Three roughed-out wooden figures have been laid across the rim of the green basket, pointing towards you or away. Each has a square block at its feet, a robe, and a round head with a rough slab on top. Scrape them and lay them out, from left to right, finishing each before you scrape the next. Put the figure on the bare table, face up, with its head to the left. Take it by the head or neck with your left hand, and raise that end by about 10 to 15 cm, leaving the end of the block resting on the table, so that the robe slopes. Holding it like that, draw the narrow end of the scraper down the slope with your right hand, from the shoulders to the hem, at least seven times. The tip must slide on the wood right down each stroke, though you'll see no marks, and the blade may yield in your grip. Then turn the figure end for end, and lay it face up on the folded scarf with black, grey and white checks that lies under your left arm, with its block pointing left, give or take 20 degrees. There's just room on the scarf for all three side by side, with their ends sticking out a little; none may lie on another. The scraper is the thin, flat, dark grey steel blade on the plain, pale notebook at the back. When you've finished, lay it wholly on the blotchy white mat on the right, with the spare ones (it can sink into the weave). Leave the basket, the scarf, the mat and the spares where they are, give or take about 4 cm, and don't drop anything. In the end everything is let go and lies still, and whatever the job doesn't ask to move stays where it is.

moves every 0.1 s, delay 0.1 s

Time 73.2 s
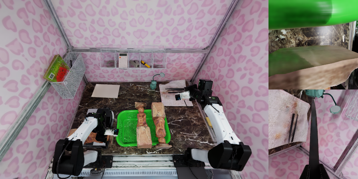C549 R590654384490557581468421552015 L447712315518597482497483402051

L496499502
L496499502
L497499502
L497500503
L497500503
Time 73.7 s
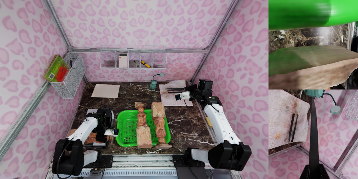C549 R590654384490557581468421552015 L447712315518597482498482402051

L497500503
L497500503
L497500503
L497500503502500502540
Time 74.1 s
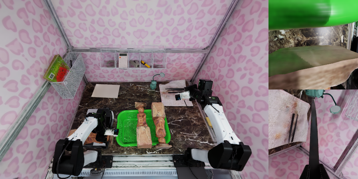C549 R590654384490557581468421552015 L447712315518597482498482402051

L497500503502500502540
L499500504503501501534
L501501510505502499500
L502501511506502498500
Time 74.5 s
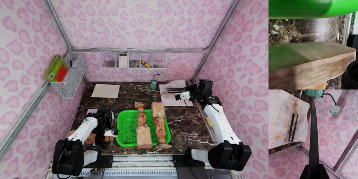C549 R590654384490557581468421552015 L446711313515597479501478402091

L502502511505502498500
L503502509505503498500
L502501506503502498500
L500480506
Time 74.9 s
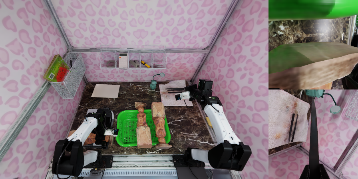C549 R590654384490557581468421552015 L446711315515597482500482402091

L497458505
L498437505500499499500
L500430497497497499500
L511449492494489500500
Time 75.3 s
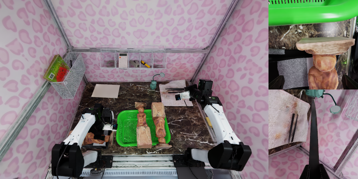C549 R590654384490557581468421552015 L446698322516598491499491400091

L521469491491480500500
L530484494491473500500
L533487502493468500500
L533488510495466500500
